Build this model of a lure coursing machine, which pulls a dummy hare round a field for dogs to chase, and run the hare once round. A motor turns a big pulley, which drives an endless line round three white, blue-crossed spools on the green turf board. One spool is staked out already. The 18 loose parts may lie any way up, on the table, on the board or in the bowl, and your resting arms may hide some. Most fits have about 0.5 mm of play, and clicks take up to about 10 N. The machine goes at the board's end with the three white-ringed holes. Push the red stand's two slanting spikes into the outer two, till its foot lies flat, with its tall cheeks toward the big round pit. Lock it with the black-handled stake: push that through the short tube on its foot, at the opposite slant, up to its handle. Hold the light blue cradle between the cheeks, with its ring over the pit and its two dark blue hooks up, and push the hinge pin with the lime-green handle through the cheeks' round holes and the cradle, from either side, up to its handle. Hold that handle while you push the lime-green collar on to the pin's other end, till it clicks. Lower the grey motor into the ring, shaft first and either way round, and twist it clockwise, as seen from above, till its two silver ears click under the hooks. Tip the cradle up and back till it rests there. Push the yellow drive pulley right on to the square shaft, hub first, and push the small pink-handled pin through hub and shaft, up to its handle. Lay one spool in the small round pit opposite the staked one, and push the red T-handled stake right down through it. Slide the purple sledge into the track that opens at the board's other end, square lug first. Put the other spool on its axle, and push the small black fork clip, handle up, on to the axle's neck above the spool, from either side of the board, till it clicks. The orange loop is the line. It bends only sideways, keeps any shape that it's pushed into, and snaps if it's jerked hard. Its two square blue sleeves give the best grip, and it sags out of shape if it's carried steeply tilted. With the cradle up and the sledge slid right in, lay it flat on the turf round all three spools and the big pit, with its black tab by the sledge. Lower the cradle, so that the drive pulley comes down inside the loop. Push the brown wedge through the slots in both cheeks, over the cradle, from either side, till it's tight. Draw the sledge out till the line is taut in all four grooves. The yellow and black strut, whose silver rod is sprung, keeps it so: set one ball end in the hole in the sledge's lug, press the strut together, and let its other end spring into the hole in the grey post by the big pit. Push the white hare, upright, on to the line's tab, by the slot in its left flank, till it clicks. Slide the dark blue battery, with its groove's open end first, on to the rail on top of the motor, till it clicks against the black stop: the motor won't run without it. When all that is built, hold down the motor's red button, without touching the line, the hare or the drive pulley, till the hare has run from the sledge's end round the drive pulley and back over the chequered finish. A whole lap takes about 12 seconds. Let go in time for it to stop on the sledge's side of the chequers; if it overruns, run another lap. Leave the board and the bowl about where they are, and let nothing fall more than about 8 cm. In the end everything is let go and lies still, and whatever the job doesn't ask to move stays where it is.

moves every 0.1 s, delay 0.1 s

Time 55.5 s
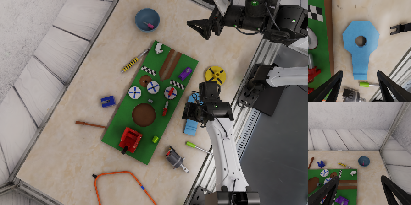C583 R534635339419542542546500589093 L547699261500600503597501476075

L501519504
L501519505
L501516506
L500514504501500499500
